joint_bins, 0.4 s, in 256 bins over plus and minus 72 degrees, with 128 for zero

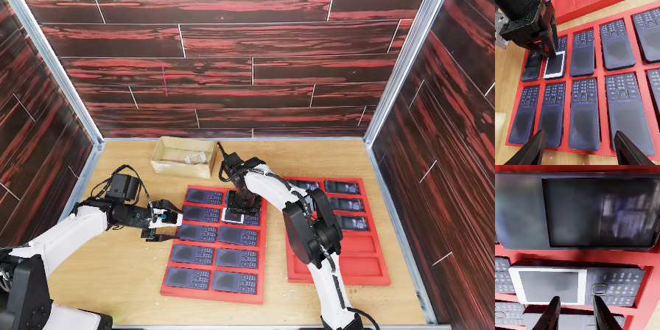R joints 34 123 101 -62 -5 38, 355 -52 57, 2 12 -99, -8 -99 -12, 30. L joints -9 83 53 -36 44 84, 282 136 125, 15 -74 -66, -94 9 -32, 65. Camera -109 -79 879, 63 1 -77, 0 -100 -1

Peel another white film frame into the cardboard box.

128 128 128 128 128 128 85 128 128 128 128 128 128 182
